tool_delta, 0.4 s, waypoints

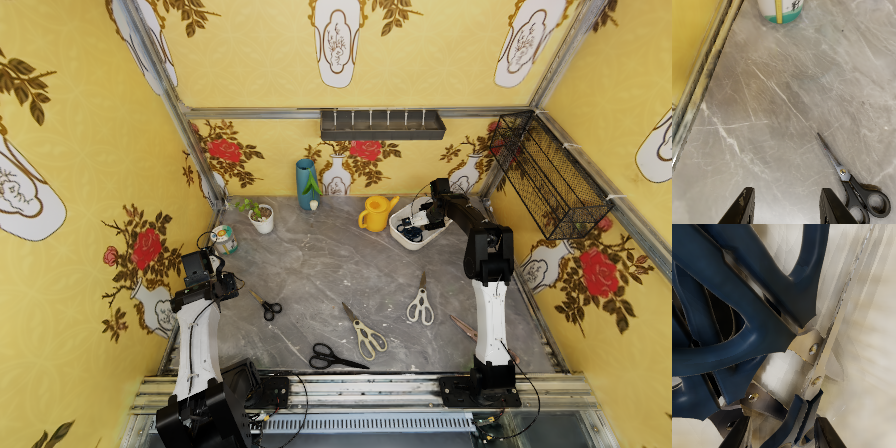R 345 850 710, -4 90 44, -23 -44 87, 36. L -335 739 374, -17 83 53, 95 0 31, 38. Camera 888, -1 77 63, 100 1 0

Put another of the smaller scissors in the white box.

R526492416495498500501 L499500500500500500499
